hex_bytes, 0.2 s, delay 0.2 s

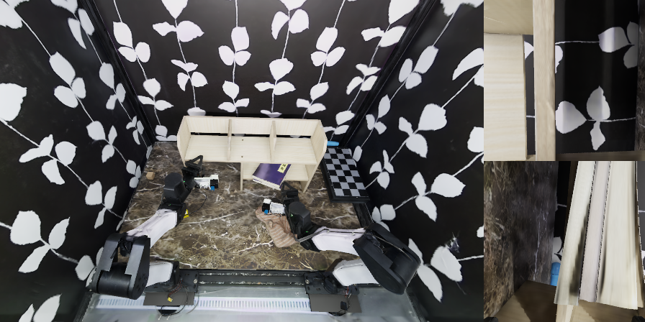R 204 761 441, -9 25 96, -8 -97 24, 85. L -159 661 514, 36 7 93, -1 100 -7, 66. Camera 893, 1 78 63, 100 -2 0

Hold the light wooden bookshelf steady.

9587D37F878D7027FC1867FD8098327FB817800A54
